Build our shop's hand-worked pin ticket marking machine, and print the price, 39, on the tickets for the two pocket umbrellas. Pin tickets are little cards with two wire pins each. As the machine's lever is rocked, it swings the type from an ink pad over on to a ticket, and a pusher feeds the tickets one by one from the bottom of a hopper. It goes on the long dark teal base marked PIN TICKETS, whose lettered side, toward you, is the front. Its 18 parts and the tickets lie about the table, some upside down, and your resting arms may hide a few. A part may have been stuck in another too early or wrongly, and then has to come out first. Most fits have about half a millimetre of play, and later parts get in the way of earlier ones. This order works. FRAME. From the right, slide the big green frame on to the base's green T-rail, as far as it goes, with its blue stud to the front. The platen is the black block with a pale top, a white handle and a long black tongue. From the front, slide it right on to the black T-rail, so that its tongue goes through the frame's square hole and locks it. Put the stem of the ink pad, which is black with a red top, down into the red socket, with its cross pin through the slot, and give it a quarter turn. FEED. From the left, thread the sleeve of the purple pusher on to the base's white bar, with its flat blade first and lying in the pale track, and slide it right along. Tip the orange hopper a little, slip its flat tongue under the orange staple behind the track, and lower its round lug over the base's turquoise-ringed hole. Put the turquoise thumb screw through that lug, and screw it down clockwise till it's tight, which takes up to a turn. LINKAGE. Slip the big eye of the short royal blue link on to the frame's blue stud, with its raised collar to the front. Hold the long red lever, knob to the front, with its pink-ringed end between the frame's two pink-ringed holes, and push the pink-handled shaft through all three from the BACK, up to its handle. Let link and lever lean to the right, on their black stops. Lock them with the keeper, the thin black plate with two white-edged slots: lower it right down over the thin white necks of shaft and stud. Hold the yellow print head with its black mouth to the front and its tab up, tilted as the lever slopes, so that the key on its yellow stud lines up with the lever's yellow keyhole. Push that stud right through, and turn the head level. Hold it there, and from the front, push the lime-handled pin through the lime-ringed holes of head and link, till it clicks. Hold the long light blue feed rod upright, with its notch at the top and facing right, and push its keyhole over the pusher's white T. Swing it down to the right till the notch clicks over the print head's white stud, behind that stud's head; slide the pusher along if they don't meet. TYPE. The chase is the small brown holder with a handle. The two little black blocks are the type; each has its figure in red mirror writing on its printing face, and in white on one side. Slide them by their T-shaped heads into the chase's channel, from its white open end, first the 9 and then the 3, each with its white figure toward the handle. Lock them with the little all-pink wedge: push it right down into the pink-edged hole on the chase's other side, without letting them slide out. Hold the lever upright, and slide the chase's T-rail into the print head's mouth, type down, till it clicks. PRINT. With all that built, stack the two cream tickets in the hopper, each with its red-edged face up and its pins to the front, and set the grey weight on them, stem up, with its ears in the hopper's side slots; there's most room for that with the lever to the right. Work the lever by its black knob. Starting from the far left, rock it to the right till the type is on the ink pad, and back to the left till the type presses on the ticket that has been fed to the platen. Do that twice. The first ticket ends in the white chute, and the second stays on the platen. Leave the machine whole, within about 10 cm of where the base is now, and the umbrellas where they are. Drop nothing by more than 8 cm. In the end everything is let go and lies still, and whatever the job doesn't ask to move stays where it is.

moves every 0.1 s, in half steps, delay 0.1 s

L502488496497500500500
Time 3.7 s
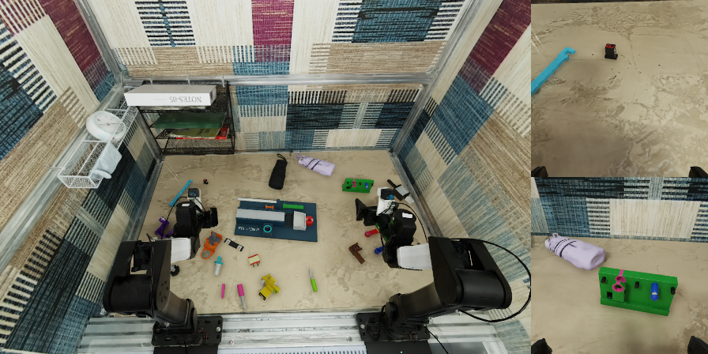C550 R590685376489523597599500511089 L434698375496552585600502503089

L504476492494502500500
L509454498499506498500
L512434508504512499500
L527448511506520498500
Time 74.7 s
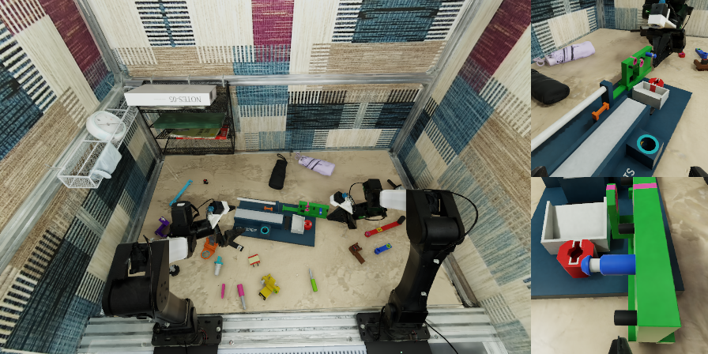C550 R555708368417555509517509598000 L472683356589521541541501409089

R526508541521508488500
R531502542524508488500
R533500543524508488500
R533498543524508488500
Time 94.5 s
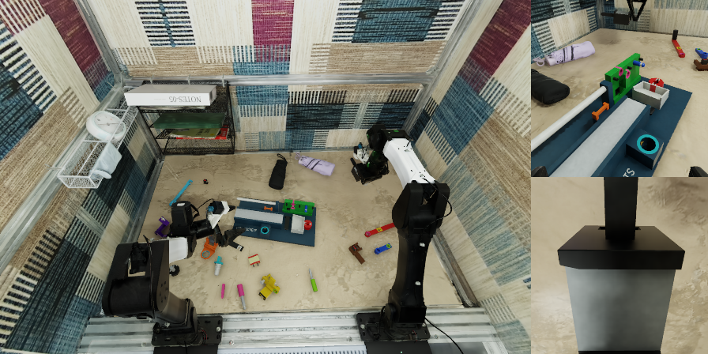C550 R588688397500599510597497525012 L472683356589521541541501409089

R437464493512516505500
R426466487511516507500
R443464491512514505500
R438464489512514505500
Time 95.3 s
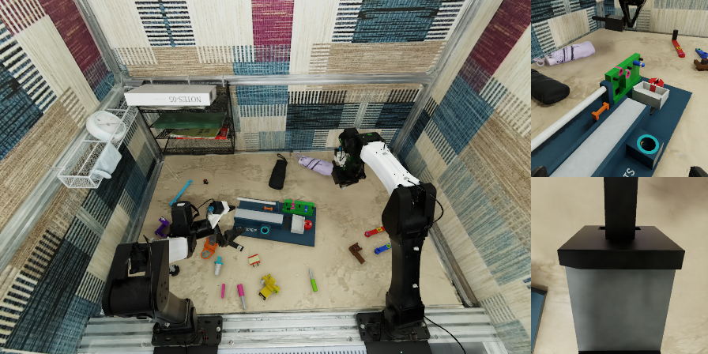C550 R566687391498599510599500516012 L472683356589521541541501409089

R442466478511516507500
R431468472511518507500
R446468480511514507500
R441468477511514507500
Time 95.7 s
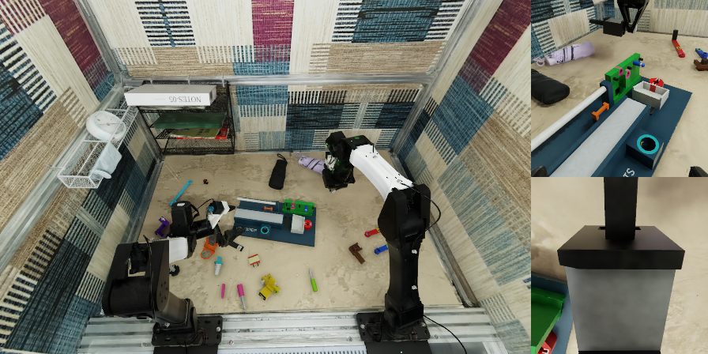C550 R555687386497600509599502512012 L472683356589521541541501409089

R444468474511516509500
R436470465508518509500
R450468474509514508500
R446468470511514509500
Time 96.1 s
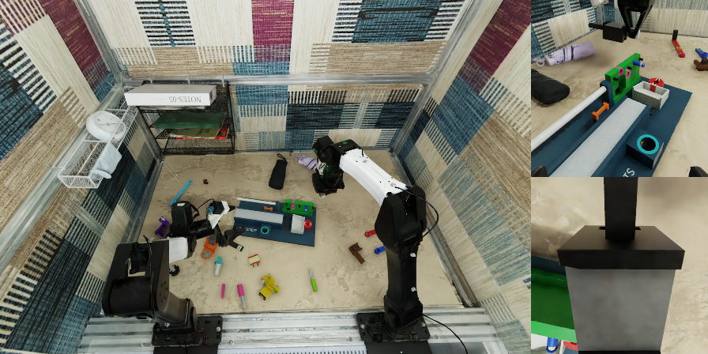C550 R545687381495599509600504507012 L472683356589521541541501409089

R446470464509516508500
R438472455508518509500
R450470469509514508500
R452472465508514509500
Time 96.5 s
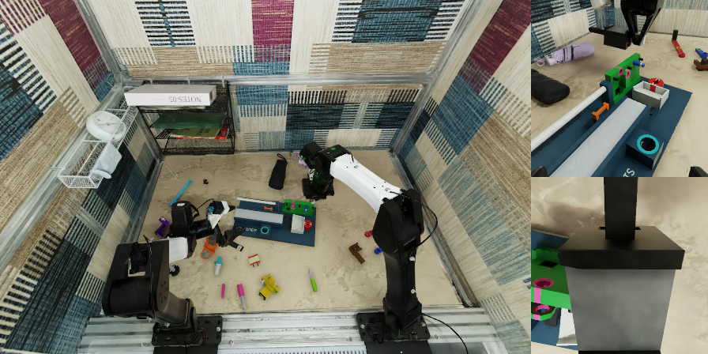C550 R535687374494599509600506503012 L472683356589521541541501409089

R455472459508518509500
R447472450508518509500
R456472461508514509500
R455472459508514509500
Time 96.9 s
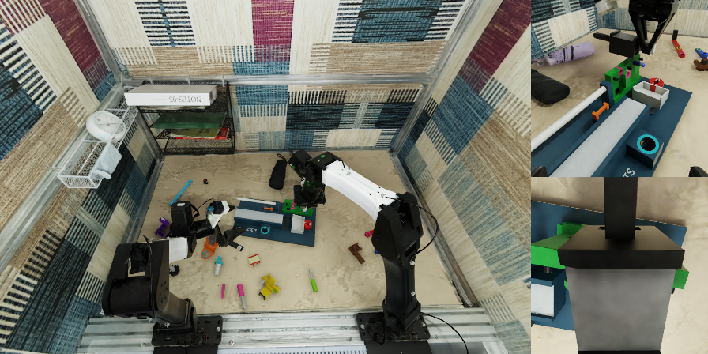C550 R527687366493599508600508498012 L472683356589521541541501409089

R458474457508518509500
R454476445506520510500
R464476457508516509500
R464476454508514509500
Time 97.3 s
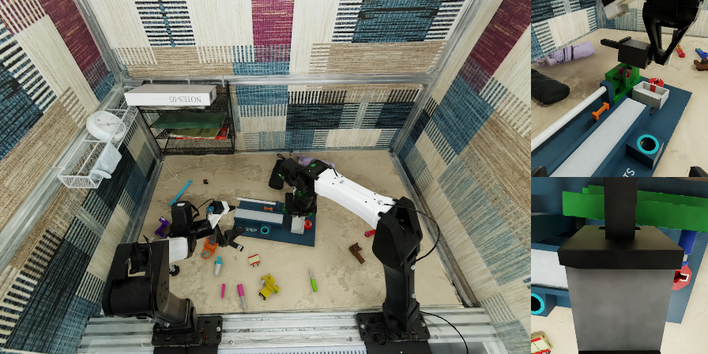C550 R519687357491599507599509493012 L472683356589521541541501409089

R466478453505516509500
R461480441505518509500
R468478453505514509500
R474490451504512505500
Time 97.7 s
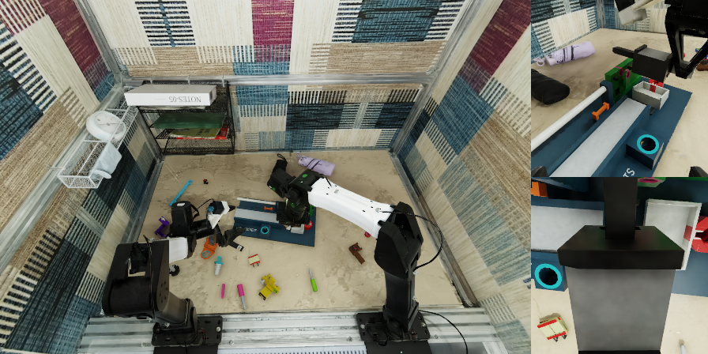C550 R513687347490599506599510489012 L472683356589521541541501409089

R480502451501510502500
R481514443499510498500
R487536451496506493500
R497548469494506490500
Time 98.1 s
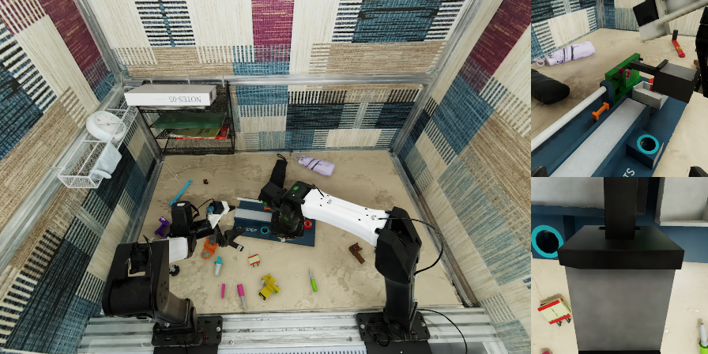C550 R509691338492600503599508487012 L472683356589521541541501409089

R506542492497508490500
R510552502495506488500
R512556505495504488500
R514548504497504490500
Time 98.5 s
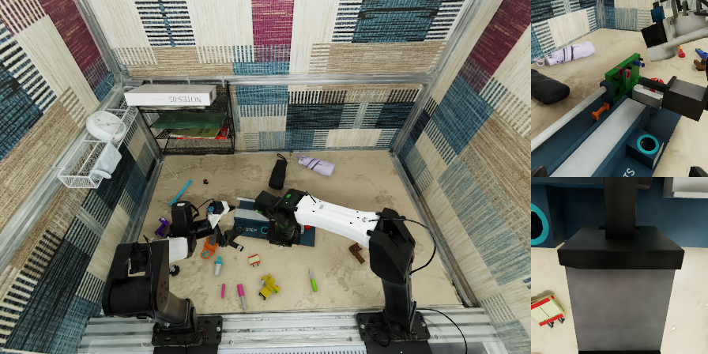C550 R508697337496600500599504485012 L472683356589521541541501409089

R515544506498504491500
R514536507500504494500
R515534508500504494500
R515534508500504494500
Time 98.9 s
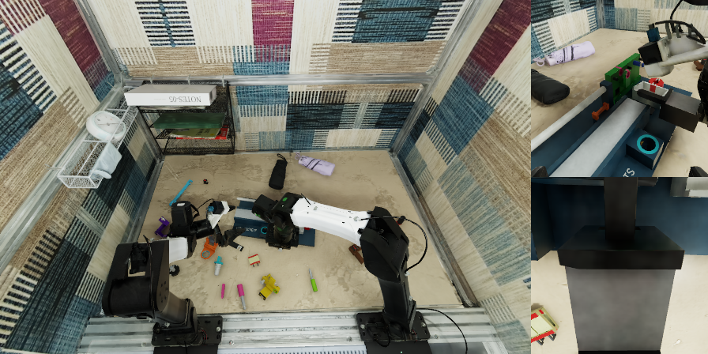C550 R508701337497600499599503485012 L472683356589521541541501409089

R515530508500502494500
R514530507500502494500
R516530507499502493500
R516532507499502493500
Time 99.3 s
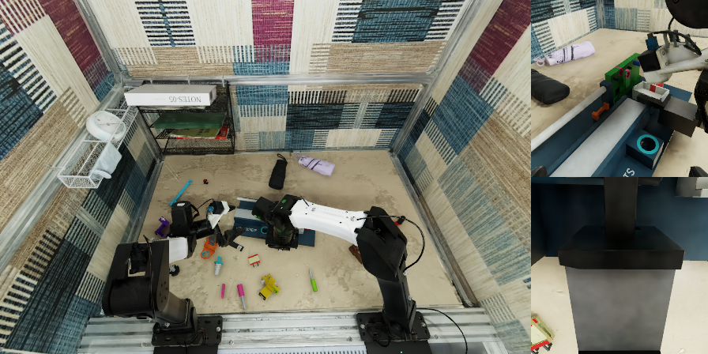C550 R508704337497600499599502485012 L472683356589521541541501409089

R516528507499502493500
R517522504500502494500
R517516504
R515512503
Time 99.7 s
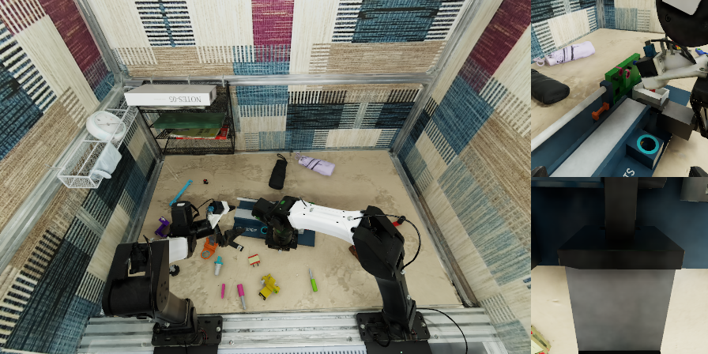C550 R508706337498600498599502484012 L472683356589521541541501409089

R515510503
R517510504
R514508504
R511504504
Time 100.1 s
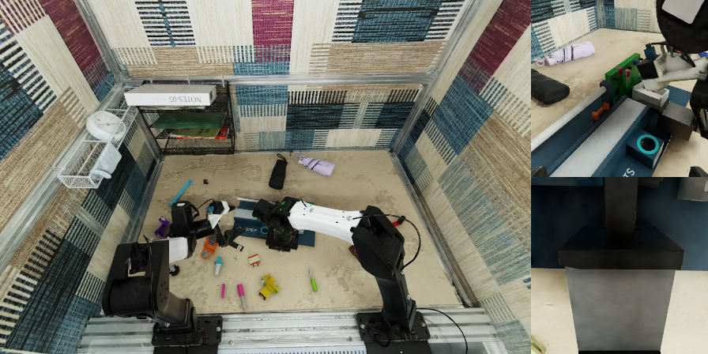C550 R509707337499600498599501484012 L472683356589521541541501409089

R505500503
R504500502
hold
hold
